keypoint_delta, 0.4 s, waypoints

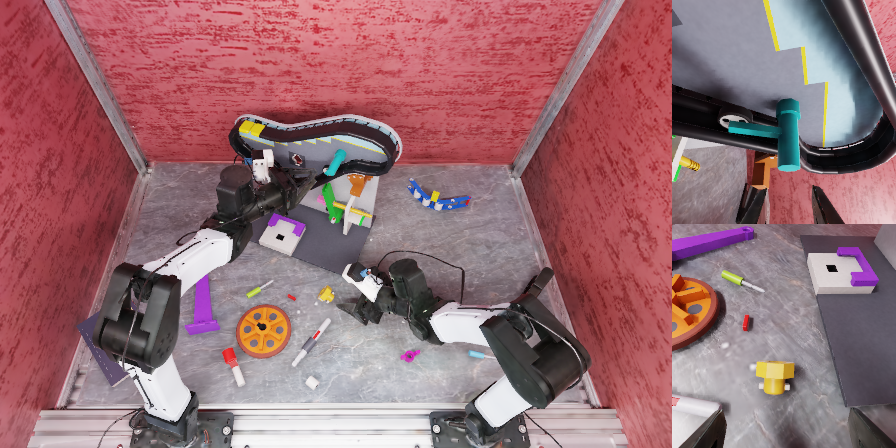R 58 887 420, -75 51 41, 44 -7 90, 77. L -37 685 596, 80 7 60, 13 -99 -6, 28. Camera 962, 2 82 57, 100 -3 0

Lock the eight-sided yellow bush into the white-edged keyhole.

R487515500498498492499512492 L500500500500504500501495500
